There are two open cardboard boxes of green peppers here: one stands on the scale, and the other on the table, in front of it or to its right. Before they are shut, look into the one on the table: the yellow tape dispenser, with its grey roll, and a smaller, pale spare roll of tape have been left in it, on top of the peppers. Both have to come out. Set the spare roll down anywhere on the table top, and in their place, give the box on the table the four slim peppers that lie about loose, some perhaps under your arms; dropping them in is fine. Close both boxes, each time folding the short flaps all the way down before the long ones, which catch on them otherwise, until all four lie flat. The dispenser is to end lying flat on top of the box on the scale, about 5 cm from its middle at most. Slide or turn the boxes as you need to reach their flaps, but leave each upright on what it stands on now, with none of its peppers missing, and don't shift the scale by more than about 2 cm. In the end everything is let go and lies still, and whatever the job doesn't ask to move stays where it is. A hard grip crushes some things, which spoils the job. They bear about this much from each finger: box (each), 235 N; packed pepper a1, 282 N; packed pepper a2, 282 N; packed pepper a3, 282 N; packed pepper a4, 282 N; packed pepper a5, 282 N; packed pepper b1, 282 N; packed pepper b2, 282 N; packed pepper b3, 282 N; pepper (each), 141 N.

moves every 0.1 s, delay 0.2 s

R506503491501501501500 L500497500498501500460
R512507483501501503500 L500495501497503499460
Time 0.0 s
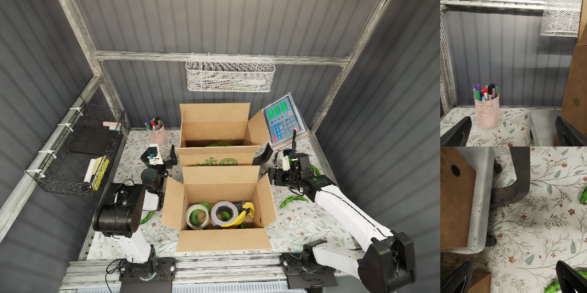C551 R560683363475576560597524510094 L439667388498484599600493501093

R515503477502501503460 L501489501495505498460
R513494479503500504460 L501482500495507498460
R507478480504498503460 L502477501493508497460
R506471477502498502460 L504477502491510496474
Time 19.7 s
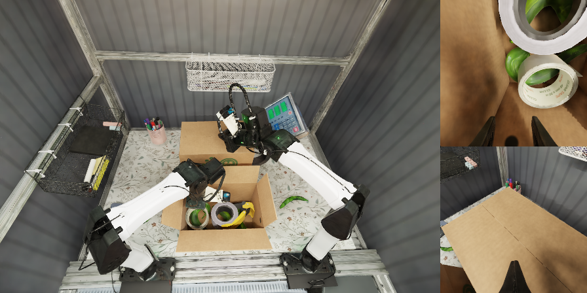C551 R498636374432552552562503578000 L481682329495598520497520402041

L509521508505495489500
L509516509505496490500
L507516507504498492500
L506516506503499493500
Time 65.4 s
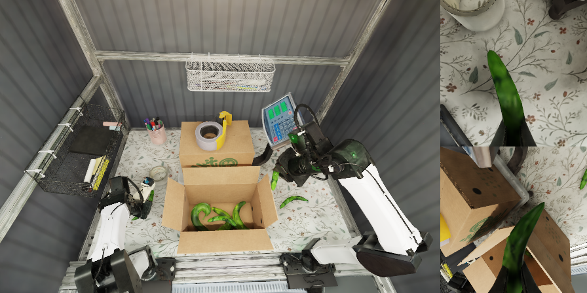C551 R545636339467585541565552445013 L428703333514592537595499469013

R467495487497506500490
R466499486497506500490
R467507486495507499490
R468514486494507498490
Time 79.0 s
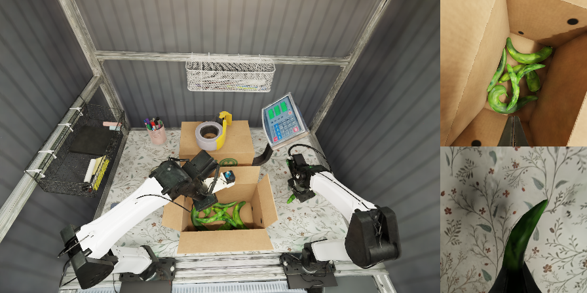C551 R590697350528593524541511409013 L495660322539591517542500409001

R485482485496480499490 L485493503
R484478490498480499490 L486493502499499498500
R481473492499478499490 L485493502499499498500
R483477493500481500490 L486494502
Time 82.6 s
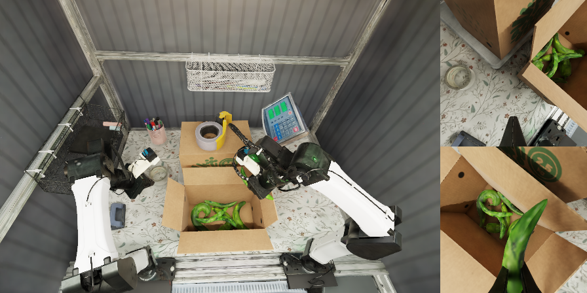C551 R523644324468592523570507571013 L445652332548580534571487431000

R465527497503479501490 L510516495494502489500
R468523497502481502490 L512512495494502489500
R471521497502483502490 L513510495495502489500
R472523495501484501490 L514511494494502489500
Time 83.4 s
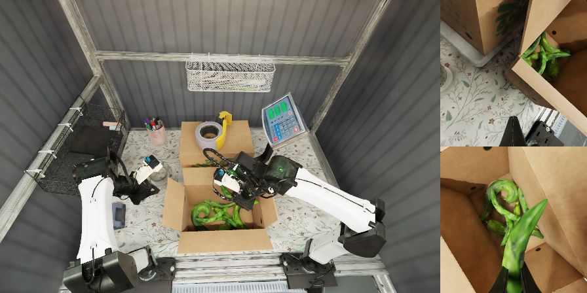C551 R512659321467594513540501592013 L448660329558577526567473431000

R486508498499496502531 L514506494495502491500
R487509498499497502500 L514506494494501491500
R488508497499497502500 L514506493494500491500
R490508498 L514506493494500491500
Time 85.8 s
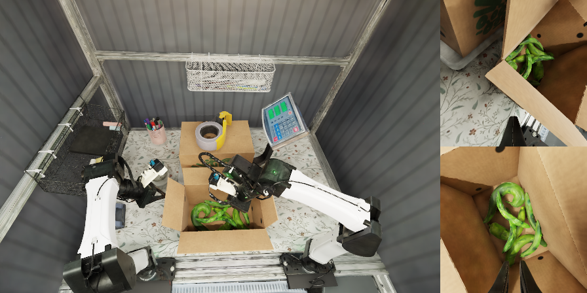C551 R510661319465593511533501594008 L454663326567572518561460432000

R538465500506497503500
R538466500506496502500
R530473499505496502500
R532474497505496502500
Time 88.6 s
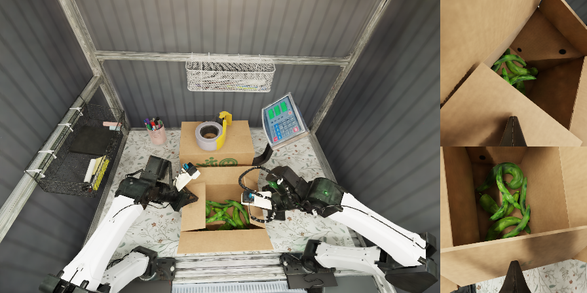C551 R531663316454587521506480598000 L482665325572568515556456429000

R484510510502504504500 L502507509506498501500
R487506509502504504500 L501507508506498501500
R489505508502503504500 L500508508505498500500
R491505506502503503500 L500507507505498500500
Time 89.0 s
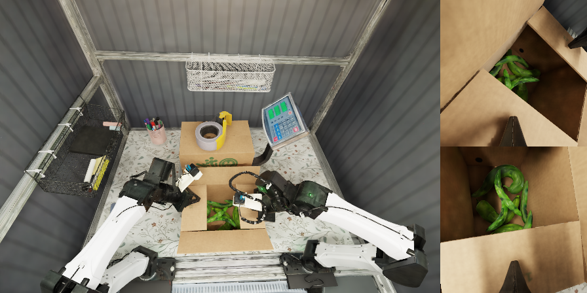C551 R526669317454586521507480598000 L484668325572568516556457429000

R494506505501503502500 L499507507505498500500
R497509504 L499509506504498501500
R500511503 L499511506503498501500
R502511502 L498511505502498502500
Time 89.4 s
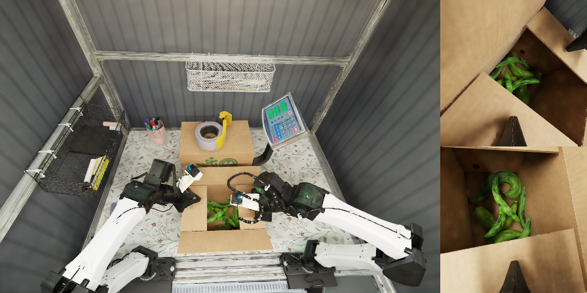C551 R524670318451584523508478597000 L484668326572567518556458429000

R503511501499502498500 L497511505502498502500
R504502501498502497500 L496502503501498503500
R506492500498502497500 L495493503501498503500
R508477499498502497500 L491478502501498503500
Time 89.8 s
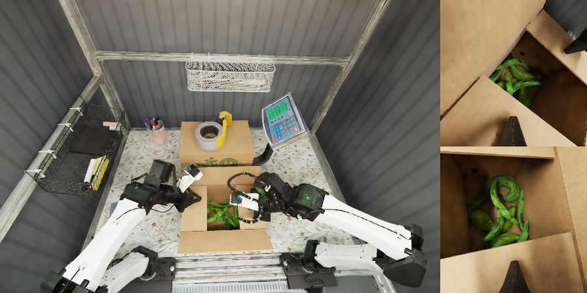C551 R523670318449583525509477597000 L485668326573565519555458428000

R510462498499502498500 L489464502502498502500
R507465499 L491470502503499501500
R506479500 L493485501503500501500
R506496500499502498500 L496500500
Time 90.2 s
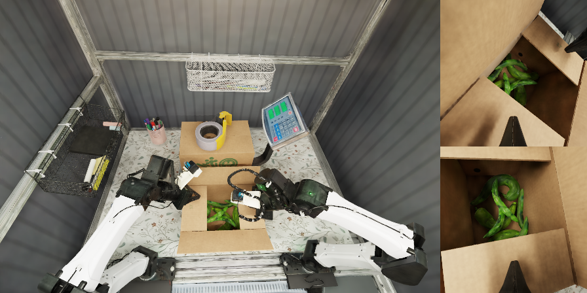C551 R524664318451584524509478597000 L483661326572567519557459429000

R504498500 L497501501
R501496502 L498499504503500500500
R500495503 L498498505504500500500
R499494503 L499498505504500500500
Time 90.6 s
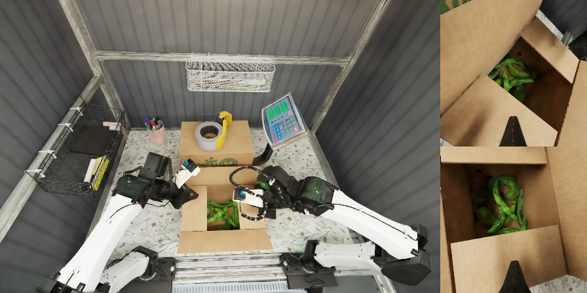C551 R525662317452585523508479597000 L482660325571568518557458430000

R499494503 L500498504503500500500
R499496502 L500498504
R500498501 L500498503
L500499502
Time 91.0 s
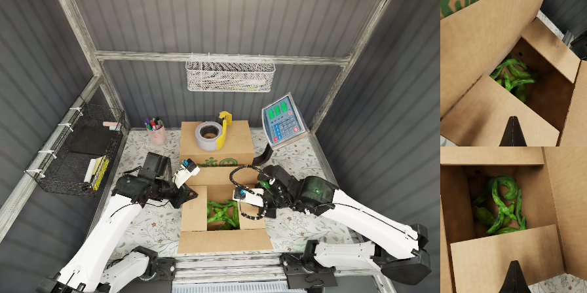C551 R525661317452585524510478597000 L482660326571568518557459429000

hold
hold
hold
hold
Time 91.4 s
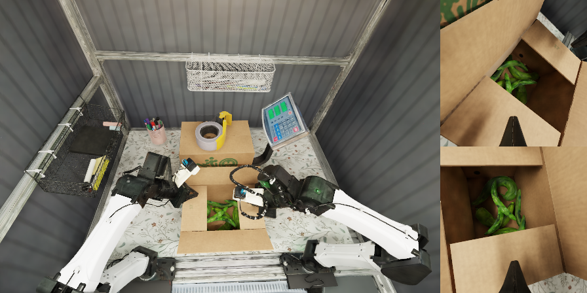C551 R525661318452584524510478597000 L482659326571567519557460428000

R496495490 L493495504502500499500
R492490480501498501500 L487490509503499498500
R489486468501497501500 L480485513505500497500
R489485464501497501500 L479481512506502495500
R491486464 L479482510506505494500
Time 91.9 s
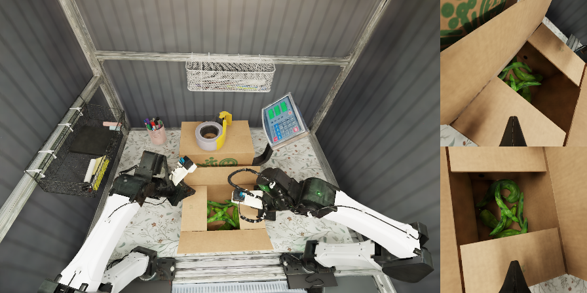C551 R523658313451584523508477597000 L479658329571567524560462429000

R491486465501500500500 L479484508506506493500
R491489466501501499500 L479486508507508492500
R491490466502501499500 L479488508508508491500
R492491466502502500500 L483492509509510490500
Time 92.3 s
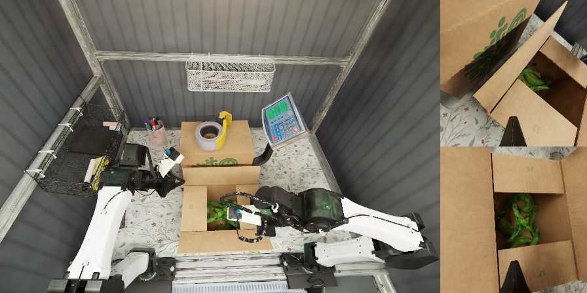C551 R518652300447582520501476597000 L469653336572562531560466428000

R491491467503502500500 L486494510511511489500
R491494468503502500500 L492498513512512488500
R489496468504502500500 L496500516513512487500
R488504468505503500500 L503502517514513486500
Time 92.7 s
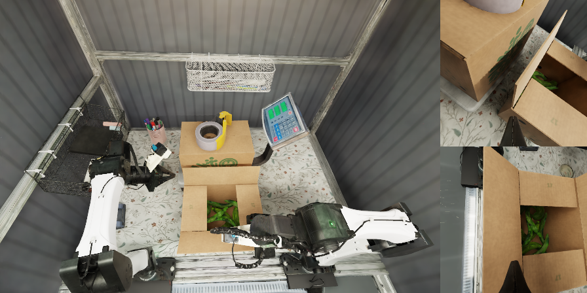C551 R514649286446582519496475597000 L460653342577555533555469423000

R486509469506503501500 L507505518515513485500
R485518474507503501500 L511507514515512484500
R483523478508504501500 L514510510514512483500
R480530486510504502500 L517508506512511483500
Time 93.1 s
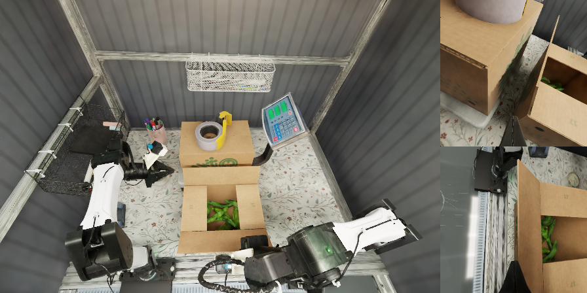C551 R510650273446582521493471596000 L459656348585543531544475414000

R479538491511504501500 L519505504510511484500
R480540502514505501500 L524501501507509487500
R480537508515506502500 L527498500504508489500
R482528515517506504500 L529497499502506490500
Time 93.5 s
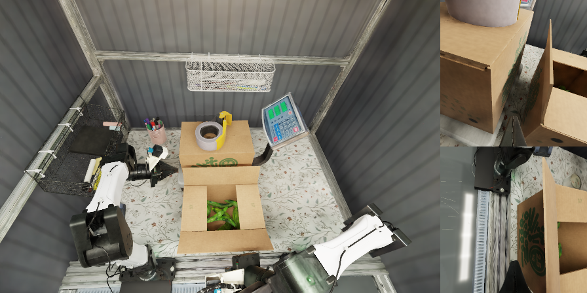C551 R505660267448580528493463593000 L462660351591530527533483407000

R485522519519507504500 L528494500501505491500
R489512523522508504500 L526492499500504491500
R492507527524509503500 L523491501499504492500
R496503526524509503500 L519493500498504493500
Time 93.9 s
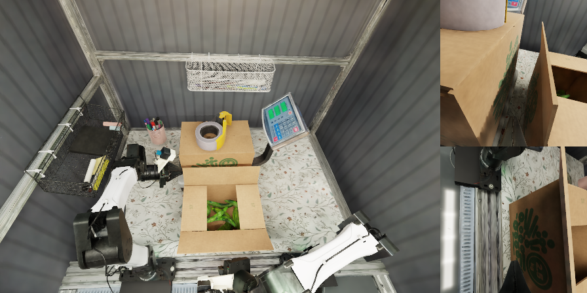C551 R500670271450575543498450586000 L469662351594525523527485405000

R499502525523509502500 L516493498497504494500
R501496523518507502500 L513489491496503496500
R503491521514505502500 L511486485495502497500
R505485522510503501500 L511483478495502499500
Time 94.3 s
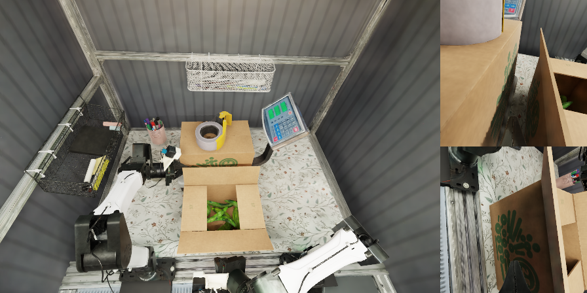C551 R498671277452564559506435575000 L474661353595521521524486404000

R506481523508502500500 L511484473494502502500
R507474529506502500500 L511491469491502505500
R507467532505501500500 L510496467490501508500
R506466537504501500500 L508502465491501510500
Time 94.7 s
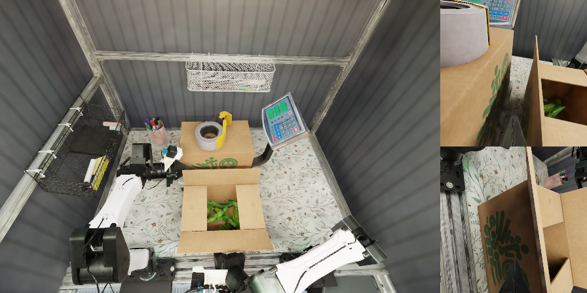C551 R498669281453560565508430571000 L477655348596521520523487404000

R506469539503501499500 L507508462491502511500
R505480540502500498500 L506516463491503512500
R503488540502500498500 L505522464491503512500
R501499539501500498500 L504527468491503512500
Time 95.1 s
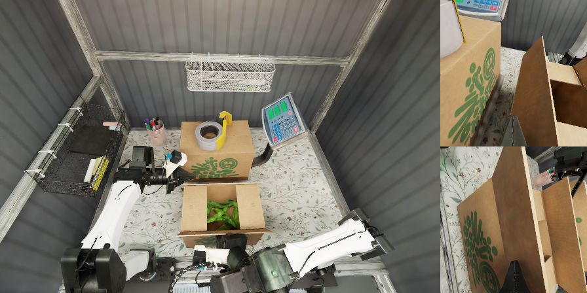C551 R499661292455559567511429570000 L479654339593531518524485404000

R500510537 L503532471491502511500
R499523530501499496500 L502532476491502509500
R498529524500498497500 L501529481492501508500
R496525515 L500522486494501506500
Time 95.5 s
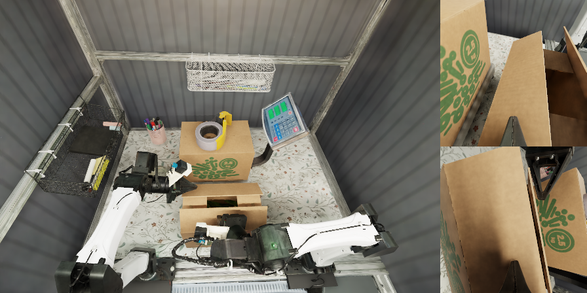C551 R500660306459560569513429569000 L480659331590541515523484404000

R496521510 L500519488495501505500
R496515505500498501500 L501517489495501504500
R497513504 L501517489495502504500
R499511503 L501516491496502503500
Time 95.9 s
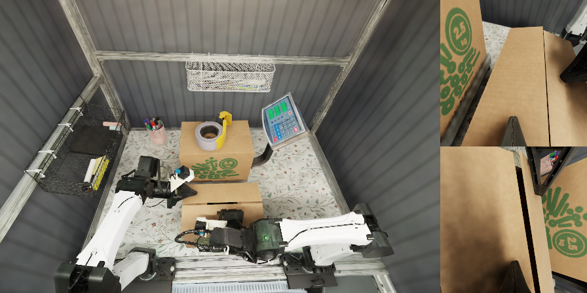C551 R500668311461561569511429569000 L480664329588546513524483404000

R500512502 L501514492496501502500
R500512501 L501515492496501502500
R501513500 L501514493496501502500
R502513500 L501512493496501501500
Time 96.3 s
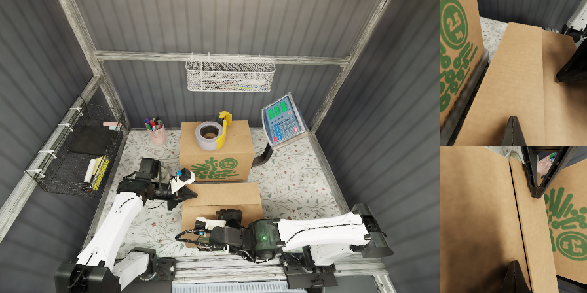C551 R499670312460560569512429569000 L480667328587548512523482404000

R504513500499498497500 L501512493496501501500
R505504498499498496500 L500503493495501502500
R506495497499498496500 L498494493495501502500
R508481494499498496500 L494480492494501502500
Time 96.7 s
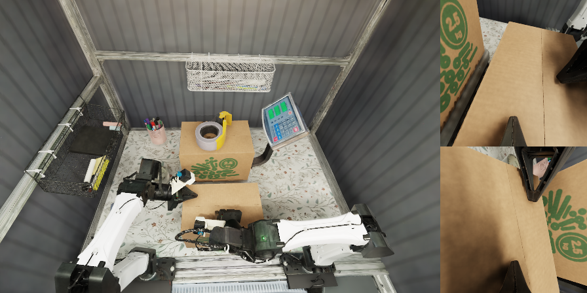C551 R498670312458559569514429569000 L481667328587547513523484404000

R510467492499499497500 L491468492495501501500
R508472494 L493476492495501501500
R508486495 L496491490494501500500
R510500497500500496500 L500503488492501500500
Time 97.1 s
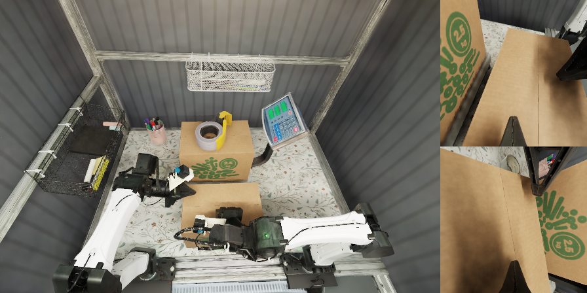C551 R498663312459560569513429570000 L479660328586549513523485404000

R508503498500500497500 L500504491493501499500
R505501498 L500503493494501499500
R503499499 L500502494495501499500
R502499500 L501501496496500499500
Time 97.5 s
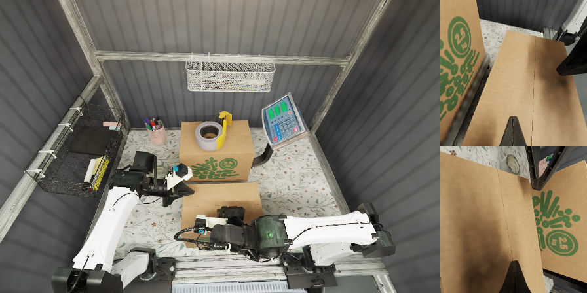C551 R500662311460561568511429570000 L478658327586549512523484404000

R502499500 L501500497
L501499498
L501499499
R500502500 L501499499
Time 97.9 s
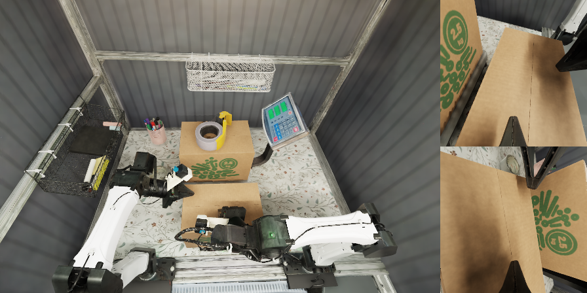C551 R500661310460561568511430570000 L478659326586550510523481404000

hold
hold
hold
hold
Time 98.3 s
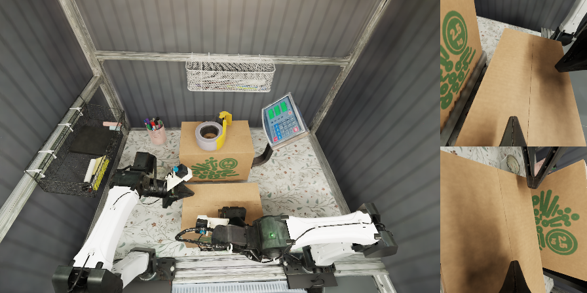C551 R500661310460561568511430570000 L478659326586550510522480405000

hold
hold
R509499504498502502540 L497499500500498501540
R519497507495504504540 L493497501500496502540
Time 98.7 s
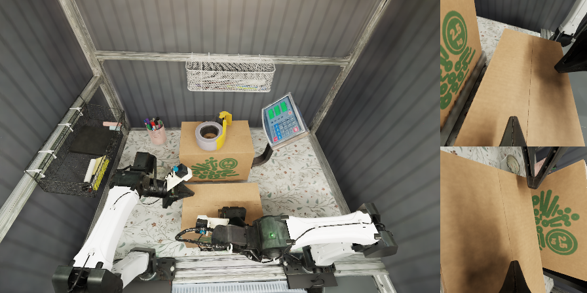C551 R500661310460561568511430570000 L478659326586549510523479405000

R531493511491506507540 L487496501500492504540
R538489513488507509540 L483495502499489506540
R541491512486508510540 L479494502499486508540
R541495510486507509529 L476494503499483510528
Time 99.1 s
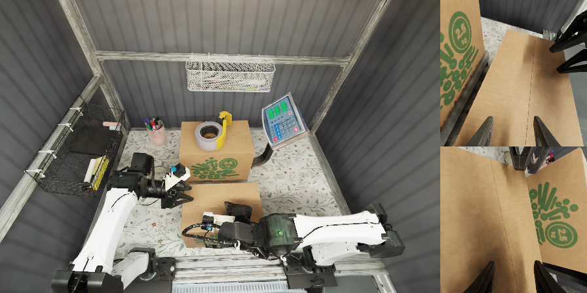C551 R506660312460562568517432572054 L477658326586549514527479406055

R540500508485507508513 L473493504499481511512
R540501507484507507505 L472492504498481512500
R539500506484507508500 L471493504498480512500
R539500505484506508500 L470494504497480512500
